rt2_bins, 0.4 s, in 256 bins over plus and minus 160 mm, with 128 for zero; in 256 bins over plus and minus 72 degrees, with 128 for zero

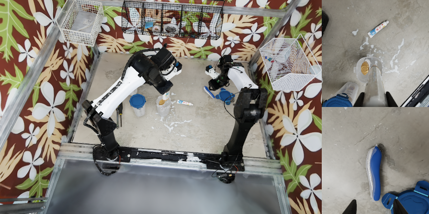R 443 -252 83, 20 12 -97, 58 -81 2, 44. L 271 41 288, 26 -33 -91, -75 -66 2, 24. Camera -178 43 944, 47 2 -88, 7 -100 2

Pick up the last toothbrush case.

0 129 128 128 128 127 128 135 128 128 128 128 128 128 202
